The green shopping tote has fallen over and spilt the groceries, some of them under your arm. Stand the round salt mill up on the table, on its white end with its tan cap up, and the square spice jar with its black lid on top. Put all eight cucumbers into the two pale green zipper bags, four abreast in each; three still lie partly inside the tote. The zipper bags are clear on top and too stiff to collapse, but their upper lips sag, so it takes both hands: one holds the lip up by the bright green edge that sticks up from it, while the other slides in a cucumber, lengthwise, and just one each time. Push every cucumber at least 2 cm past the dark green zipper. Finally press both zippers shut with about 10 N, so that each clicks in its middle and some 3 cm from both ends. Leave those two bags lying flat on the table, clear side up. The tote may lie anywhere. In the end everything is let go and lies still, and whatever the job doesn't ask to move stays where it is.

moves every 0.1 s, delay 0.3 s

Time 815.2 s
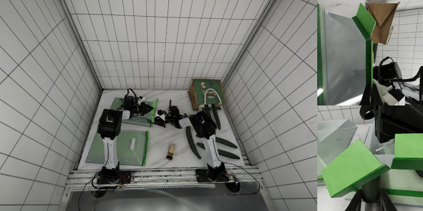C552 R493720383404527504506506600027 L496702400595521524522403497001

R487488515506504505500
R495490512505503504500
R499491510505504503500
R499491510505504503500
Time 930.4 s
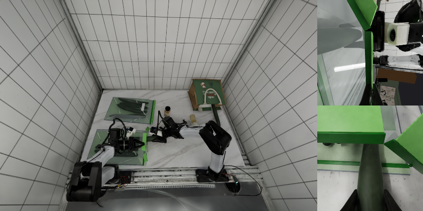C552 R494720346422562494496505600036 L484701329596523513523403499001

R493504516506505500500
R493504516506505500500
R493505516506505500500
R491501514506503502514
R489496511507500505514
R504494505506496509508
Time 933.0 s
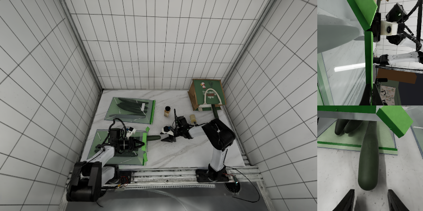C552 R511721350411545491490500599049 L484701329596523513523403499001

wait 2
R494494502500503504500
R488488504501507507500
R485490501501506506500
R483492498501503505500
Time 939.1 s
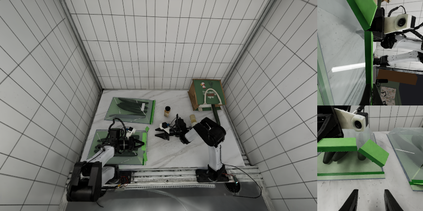C552 R503711355403523507508502600040 L484701329596524514524403500001

R590530489477526479508
R588530486476525480508
R586529485476524482505
R584531483475524483500
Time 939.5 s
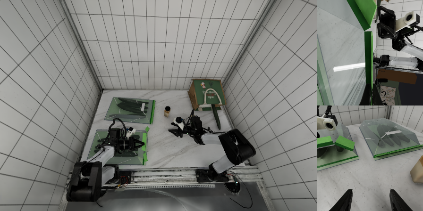C552 R530704363414536537541504591057 L484701329596523514524403499001

R581528484475524484500
R579522487476523486500
R578518489477523487500
R577518488476523489500
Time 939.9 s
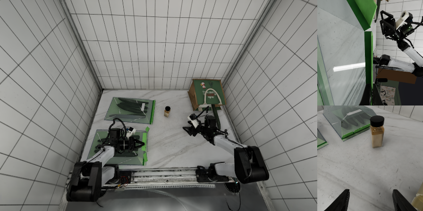C552 R559705368437553557570506572063 L484701329596523513523403499001

R574520486475523490500
R573524485473523492500
R571524484472524494500
R570522487473523495500
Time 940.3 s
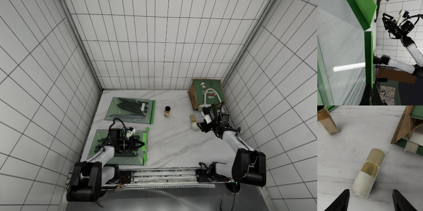C552 R590704374469569565591501542063 L484701329596523513523403499001

R568519489474523496500
R549515492481516500500
R529512494487509503500
R506513487490503506500
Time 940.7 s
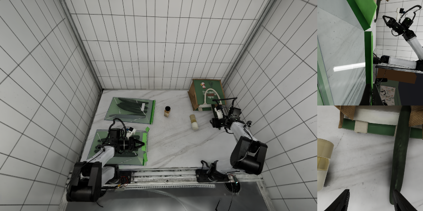C552 R614705378492581559598497517063 L484701329596523513523403499001

R494514484491500507500
R488515481491499507500
R488515481491499507500
R488514482492499507500
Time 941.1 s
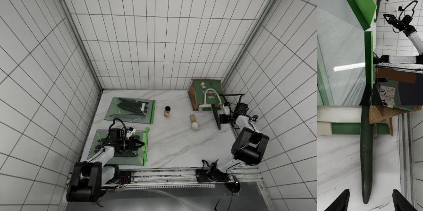C552 R628705382503584554600494505063 L484701329596523513523403499001

R488514483492499507500
R489513485493499506500
R490511487494499505500
R492508491496499504500
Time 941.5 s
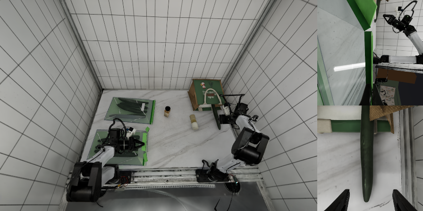C552 R627705381502585552600495505063 L484701329596523513523403499001

R494507493498499503500
R496505496
R498503498
hold
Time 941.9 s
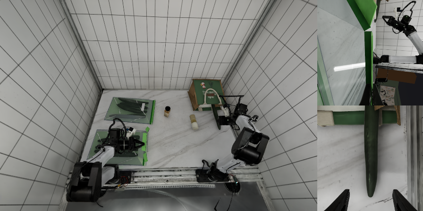C552 R625707378498588548600499506063 L484701329596523513523403499001

R500498502
R501498501
R501498501
R501499501
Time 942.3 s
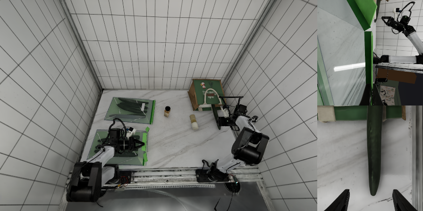C552 R625709377497588547600501506063 L484701329596523513523403499001

R501499501
R501498501
R501498502
R501498502
R501498502
R501498501
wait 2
R503504512502499499500
R507509523504498497500
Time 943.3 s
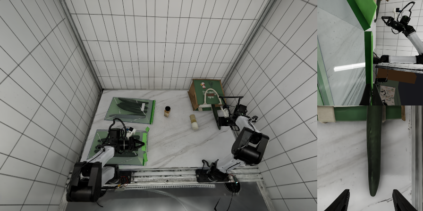C552 R625709378497588548600500506063 L484701329596523513523403499001

R508521532503498498500
R508530537502498498500
R505526532502498499500
R502520525502498499500
R501510517
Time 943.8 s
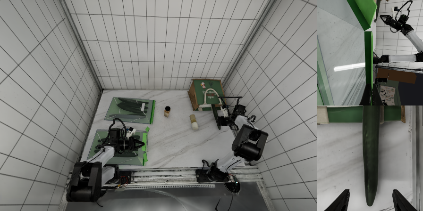C552 R627714382497588548600500506063 L484701329596523513523403499001

R500506513501499499500
R498504510
R498503507499500500500
R499502506
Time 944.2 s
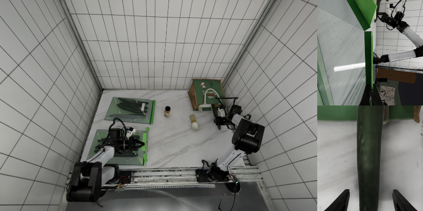C552 R627721387496588548600500508063 L484701329596523513523403499001

R500502505
R500502505
R500502505
R499502504499500500460
R500501501499500500460
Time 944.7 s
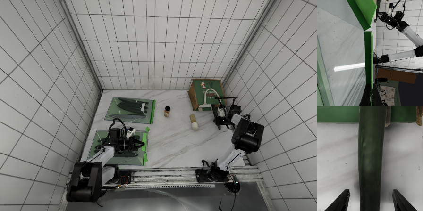C552 R626722387496587548600500509063 L484701329596523513523403499001

R500501499499500500465
R501501498499501500482
R501501498499500500482
R500501498499500500482
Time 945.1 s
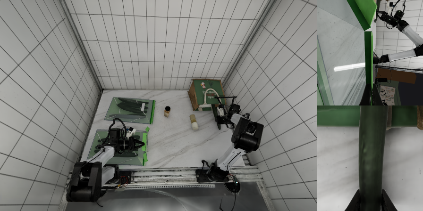C552 R626722389496587548600500509028 L484701329596523513523403500001

hold
hold
hold
hold
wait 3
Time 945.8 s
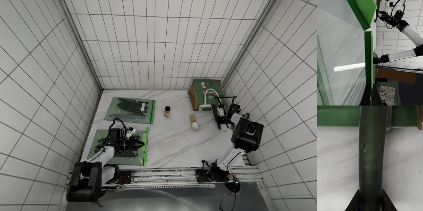C552 R626722389496588548600500509028 L484701329596523513523403500001

hold
R497493481489500500490
R494484463479500500490
R491471449480498500490
R487463438484496500490
R483465425492495501490
